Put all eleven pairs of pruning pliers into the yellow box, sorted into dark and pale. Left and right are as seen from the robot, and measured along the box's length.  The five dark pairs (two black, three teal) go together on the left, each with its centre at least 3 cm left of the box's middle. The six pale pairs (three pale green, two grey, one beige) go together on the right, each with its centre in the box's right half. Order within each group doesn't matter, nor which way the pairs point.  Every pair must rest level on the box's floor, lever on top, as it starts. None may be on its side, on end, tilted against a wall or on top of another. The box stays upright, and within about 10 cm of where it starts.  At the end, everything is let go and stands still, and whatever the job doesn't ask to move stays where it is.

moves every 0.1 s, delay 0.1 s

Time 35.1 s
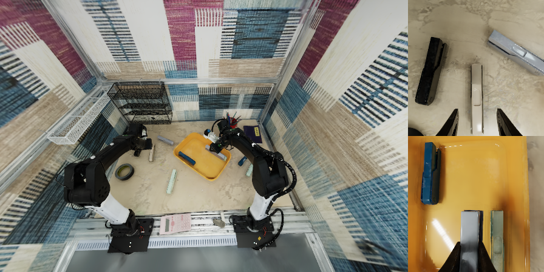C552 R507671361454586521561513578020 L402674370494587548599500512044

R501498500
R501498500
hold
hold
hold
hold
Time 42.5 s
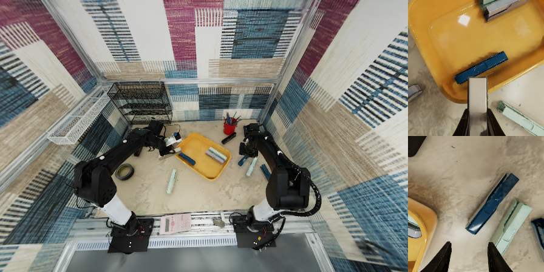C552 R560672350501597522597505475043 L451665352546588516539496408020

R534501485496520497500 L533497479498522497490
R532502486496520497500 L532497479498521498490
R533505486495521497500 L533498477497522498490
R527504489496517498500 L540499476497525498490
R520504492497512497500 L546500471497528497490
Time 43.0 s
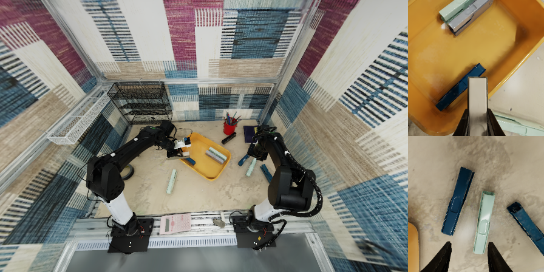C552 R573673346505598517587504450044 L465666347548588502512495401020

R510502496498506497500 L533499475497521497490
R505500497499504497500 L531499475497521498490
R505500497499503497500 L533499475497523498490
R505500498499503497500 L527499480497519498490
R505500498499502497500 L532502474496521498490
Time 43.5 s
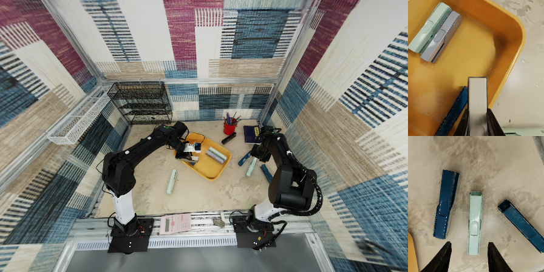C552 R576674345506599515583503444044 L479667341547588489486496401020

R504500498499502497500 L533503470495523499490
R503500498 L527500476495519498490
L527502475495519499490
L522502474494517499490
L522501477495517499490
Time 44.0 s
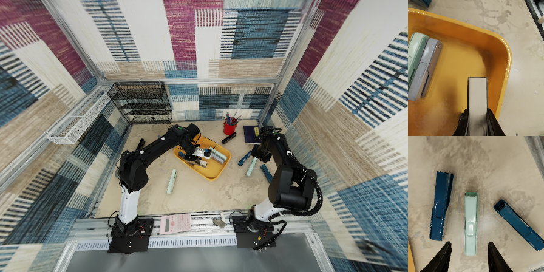C552 R578674344509599514582500443044 L490668336543588479463495407020

L516501478495514499490
L514501478494513500490
L512501479494511500490
L511500481494510499490
L509501481494509500490
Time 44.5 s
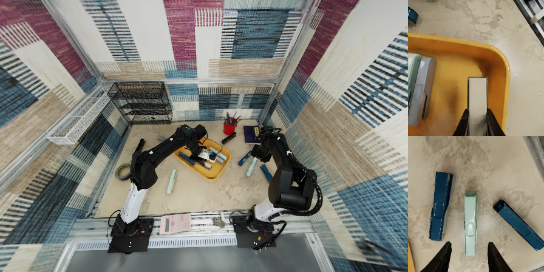C552 R578674344510599514582500443044 L497670333539588473451495413020

L508501481494509500490
L509500482495509499490
L508501481494509500490
L507500482494507500490
L505499484494505500490
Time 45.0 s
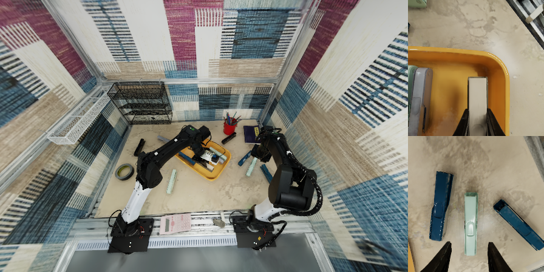C552 R578674344510599514582500443044 L500671332536588470444495418020

L501499484494504500490
L501498486494503499490
L501498487495503499490
L501498487495503499490
L501499489495502500490
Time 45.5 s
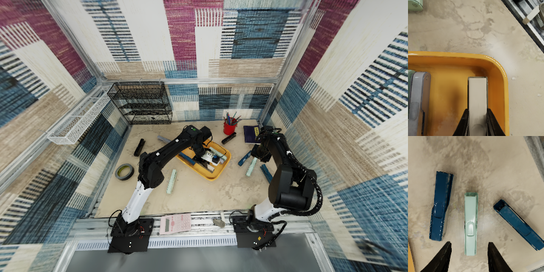C552 R578674344510599514582500443044 L501671330536588467442493419020

L501500491496502500490
L501500495
hold
hold
hold
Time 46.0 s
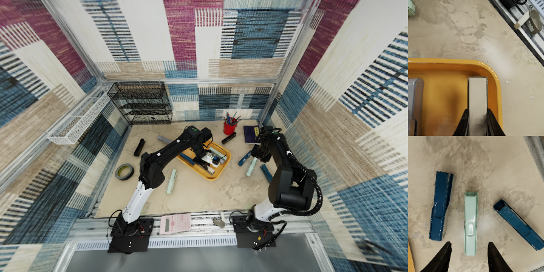C552 R578674344510599514582500443044 L501671327535586463440490421020

hold
hold
hold
R500511502 L501513501
R500521504 L502525500501500500490
R501528506 L502534500
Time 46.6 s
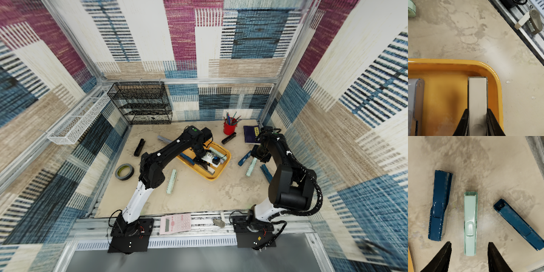C552 R577675343509599513582500443044 L501672327535586462440489421020

R502530511 L503531501503500498490
R503521512 L507513505506500496490
R502518512503500500500 L506507506506500495490
R502516511504500500500 L505503506506500496490
R502515509 L502503504505499497490
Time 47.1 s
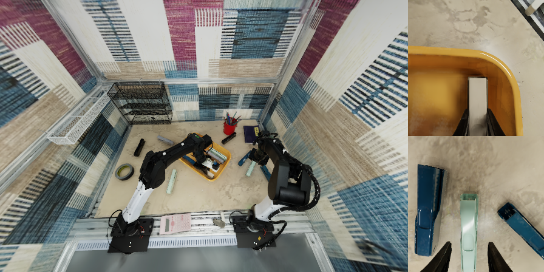C552 R577684343509599512582499443044 L501686326533586461440487421020

R502515508 L500501503504499497490
R502512508 L499500503504499497490
R501511508 L498497503504499497490
R501510506 L497494503504500497490
R501510506 L497495503504500498490
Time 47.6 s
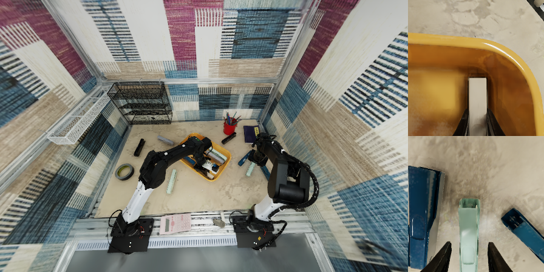C552 R578688344510599513582500443044 L501691326533586461440488421020

R501510506 L497497503503500498490
R501511505 L497500502503500498490
R501509505 L497500502503500498490
R501507504 L497500502503500499490
R501504505 L497500502
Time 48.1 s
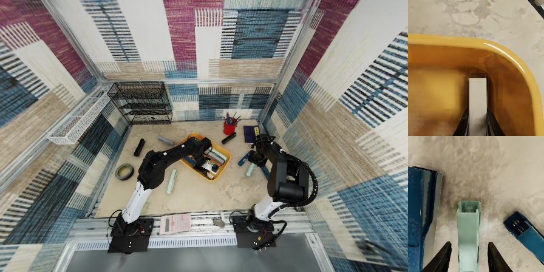C552 R578691344510599513582500443044 L501691326534586462440490421020

R501504505 L497500502
R501504504 L497500502
R501504504 L497500502
R501503503 L497500502
R501502502 L498500502
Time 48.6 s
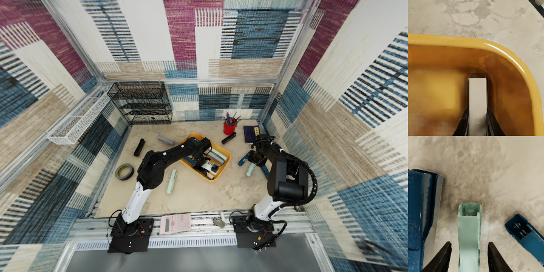C552 R578692345510599514582500443044 L501691326535586463440491421020

L498500502
L498500502
L498500502
L498500502
L498500502
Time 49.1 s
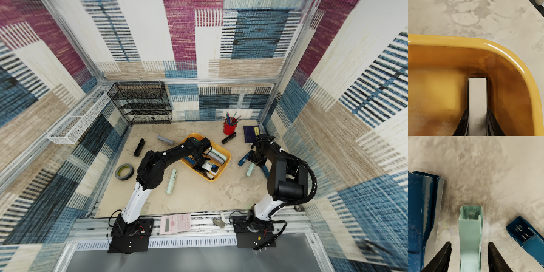C552 R578692345509599514582500443044 L501691326535586463439491421020

L498500502
L498500502
L499500502
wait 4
R500500500499500500460 L500500500500500500514
R500500500499500500460 L500500500500500500507
R500499500500500500478 L500500501500500500505
R500499500500501500482 L501499499
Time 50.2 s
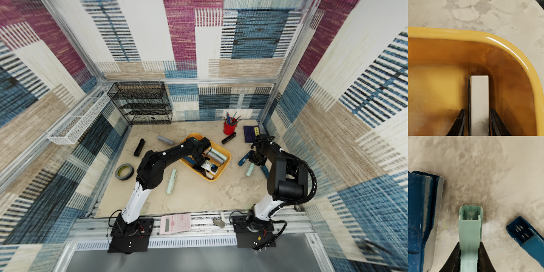C552 R578692345510599514582500443019 L500691327534587465440492421028

R500499500500501500482 L502498497
R500499500500501500482 L503498497
L503498497
R500490500 L503488497
R500481500 L503479497
R499468499 L503461498
R499458499 L504448499
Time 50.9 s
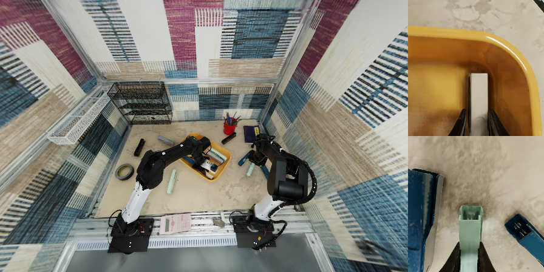C552 R578690345509599512582499443019 L499689328534587465440491421026

R494455499502494500490 L501449497499498499500
R490455498502489500490 L497459495498496500500
R483459499502482500490 L486475495497488503500
R475463499502477500490 L482479500499481503500
R468467500502475500490 L475480508502476502500
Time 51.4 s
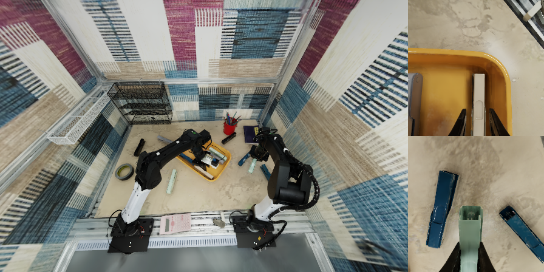C552 R576678346508599513587499451019 L499675328536587466443492418026

R465469500502474500490 L473481519506473501500
R463471502503473500490 L470485526507472501500
R461473502503473500490 L469490529507472502500
R458475502503473500490 L467492529507472502500
R456477503504473501490 L466493529507473503500
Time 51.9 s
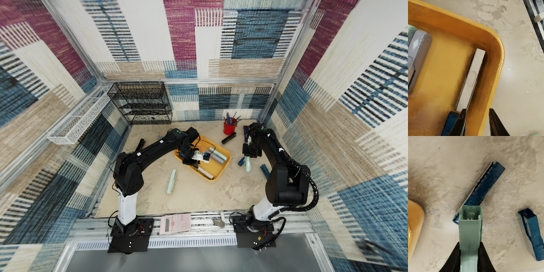C552 R562671347503599513598500481019 L486670332540589480472492404026

R455480504504473501490 L464493529507473503500
R455483504503473501490 L463492530507474503500
R469487503503481501490 L474494523506481502500
R468491503502481501490 L473494522506481502500
R465496503501480501490 L470495522505480502500
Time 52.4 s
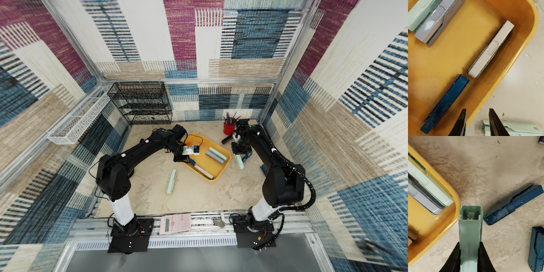C552 R545666349498599516599500513019 L471669340539592496501495400026

R470496504501483501490 L475496518505484502500
R465496505501481501490 L471494522505482502505
R463495505501480501490 L469495523505481503505
R469495505502483501490 L474495519505484502500
R464497503502481502490 L468495521505483503500
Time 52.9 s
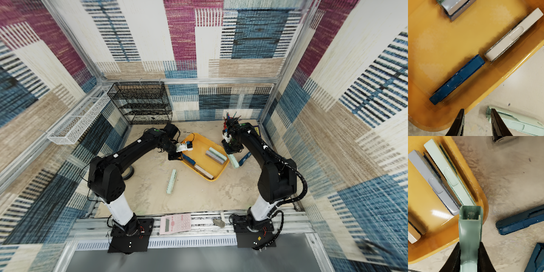C552 R533667351494599514594501535019 L460670345536593505521497402030

R463498503501480502490 L466495522505482503500
R468497505502483501490 L472495519504484503500
R463499505502481502490 L468496521504483503500
R461501504501480502490 L466496521504482504500
R467499505502483502490 L471495519504484503500
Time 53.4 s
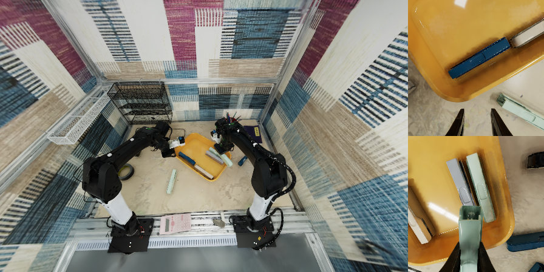C552 R520668352491599512584501555019 L449670351531594512539499408030

R463502504501481502490 L467496520504483504505
R461503503501479502490 L465496521504482504505
R467501504502483502490 L471495519504485503500
R471503502501485502490 L467496522504483504500
R477502501501487502490 L465496524504482504500
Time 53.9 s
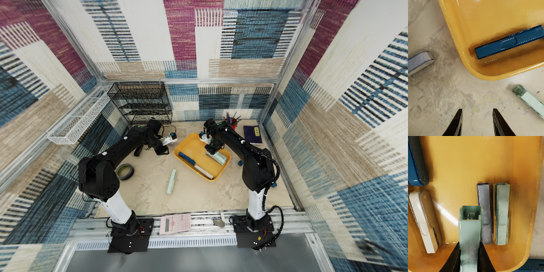C552 R507671354489599509569501572019 L436670356524596517556500417035

R483499503502490503490 L460496528504480505510
R487497501501493502490 L456498530503478505510
R491496501501496502490 L461501527502480505505
R493495501502497502490 L461505524500481505500
R494496500501497502490 L459505524500480505500
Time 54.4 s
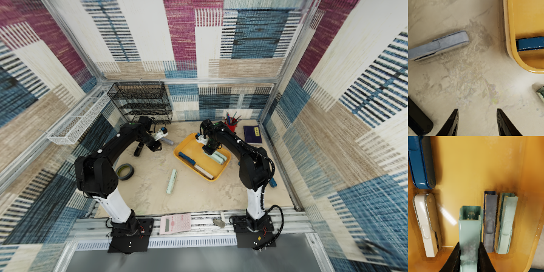C552 R504672354488599509564501577019 L422669364515596523573505432044

R494496499501498502490 L461504523500481505500
R494496499 L459504523500480505500
R496496500 L458505523499480505500
R497497501 L461505521499481505500
R499497502 L458506521498480505500
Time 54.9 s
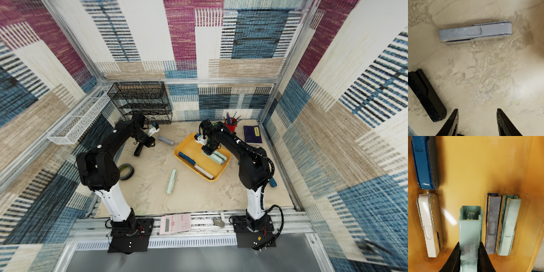C552 R503672354487599508562502578019 L407670372506597525586507450044

R499497502 L457507520498480505500
R500497502 L461506519498481504500
R500497502 L461507517498481504500
R500497502 L464507515497482504500
R500497501 L467507515498484504500
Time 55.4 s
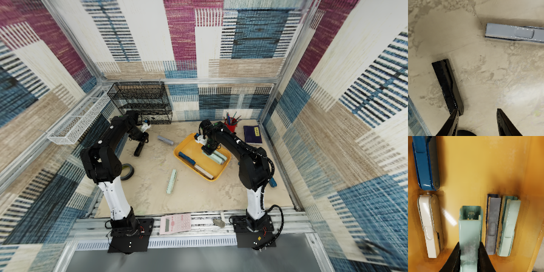C552 R502672354486599508562502578019 L393671379498597523595509469044

R501498501 L471507512498485504500
L480507506498489503500
L483506506498490503500
L484506506498491503500
L482506508499492503500
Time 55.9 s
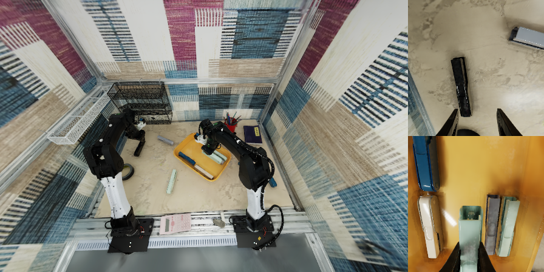C552 R502672354486599509562502578019 L386672382494598521598510481044

L482507506499492503500
L483507505498492503500
L484506507499492503500
L485507507499493503500
L486507505499493503500
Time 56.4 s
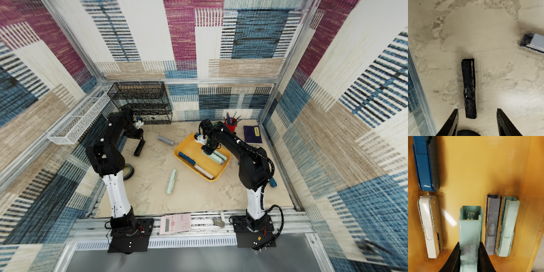C552 R502672354486599509562502578020 L382672384492598519599510488044

L488507503499495503500
L490506503499496503500
L492506503499496503500
L492505504500496503500
L492506504500497503500
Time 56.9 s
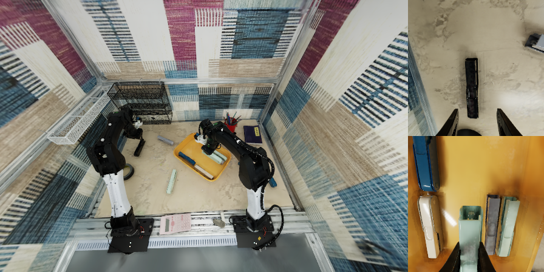C552 R502672354486599509562502578020 L381673384492598518599510490044

L492506504500497503500
L493505504500497503500
L495503504
L497500503
L498498503
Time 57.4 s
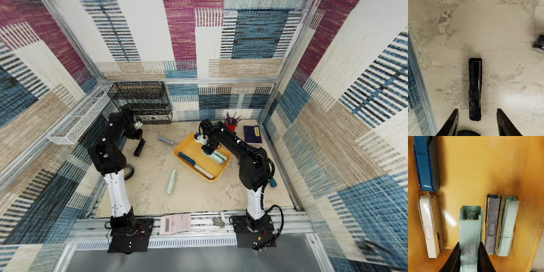C552 R502671354486599509562502578020 L379675385489598516599513492044

L500498502
L500498501
hold
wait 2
R499513499 L498511502
R499525499 L496522504
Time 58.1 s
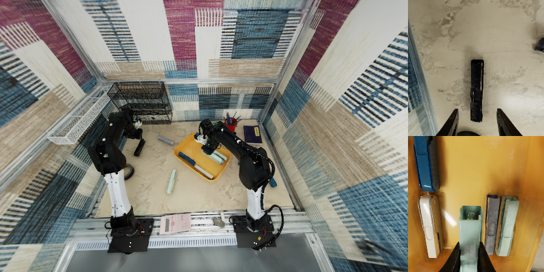C552 R502671354486599509562502578020 L379674385488598518599513493044

R500534498 L494531504
R500537499 L494535504
R498526501 L496526504
R498524504 L498524503
R499524504 L499522501
